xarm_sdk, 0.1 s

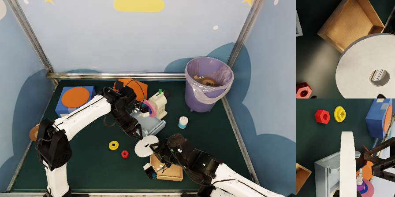R 178 -79 182, 51 64 -57, 36 45 82, 12. L 244 -7 176, -29 -51 -81, -68 -49 55, 61. Camera -133 -43 882, 64 -2 -76, 0 -100 2
right.set_servo_cartesian([178.3, -78.6, 182.2, 124.8, 0.0, 141.5])
right.set_gripper_position(108)
left.set_servo_cartesian([244.4, -6.9, 175.5, 146.1, -12.0, -46.6])
left.set_gripper_position(555)

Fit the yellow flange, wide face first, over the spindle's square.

right.set_servo_cartesian([177.9, -79.3, 180.1, 125.1, 0.2, 141.5])
right.set_gripper_position(0)
left.set_servo_cartesian([247.5, 29.6, 161.4, 151.5, -8.2, -42.5])
left.set_gripper_position(567)
